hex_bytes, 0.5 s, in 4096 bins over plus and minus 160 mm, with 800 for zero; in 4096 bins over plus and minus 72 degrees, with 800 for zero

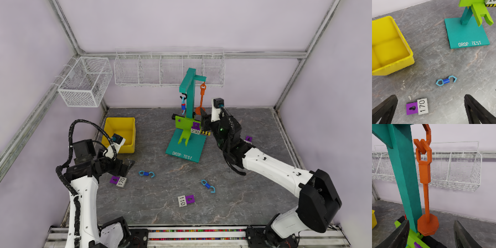R 99 550 532, -27 4 96, 96 3 27, 58. L -263 679 366, 30 72 63, 91 -1 -42, 93. Camera 877, 1 77 63, 100 -1 0

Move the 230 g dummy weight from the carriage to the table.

1D46087295D17857B8604800800800800800800000
